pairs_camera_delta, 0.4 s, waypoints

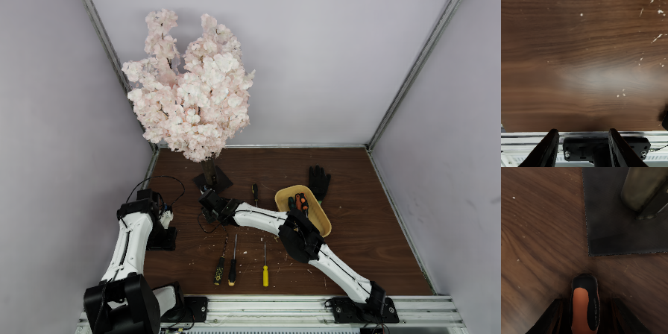R -166 178 981, -37 5 93, 83 -42 36, 47. L -291 274 773, 0 65 76, 100 1 -1, 49. Camera 881, 0 -64 -77

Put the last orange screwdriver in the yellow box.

R: position x=+1 y=+0 z=-2 rotation rx=-0.5 ry=+0.1 rz=-0.7 grip=-35 | L: position x=+0 y=+0 z=+0 rotation rx=+0.0 ry=+0.0 rz=+0.0 grip=+1
